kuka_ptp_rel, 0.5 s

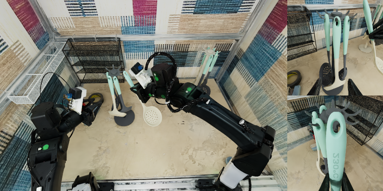R joints 48 101 108 -32 -5 -4, 347 91 362, 53 72 -44, 81 -59 0, 17. L joints 14 47 55 -26 43 12, 284 254 346, 83 -50 -23, -52 -86 2, 39. Camera -47 57 795, 63 -1 -78, -3 -100 -1

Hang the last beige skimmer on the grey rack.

R: PTP_REL {A1 0.05, A2 1.76, A3 -0.55, A4 2.81, A5 0.16, A6 -2.72}
R: GRIP(0.0)
L: PTP_REL {A1 0.00, A2 0.05, A3 0.00, A4 0.16, A5 0.00, A6 0.00}
L: GRIP(40.0)
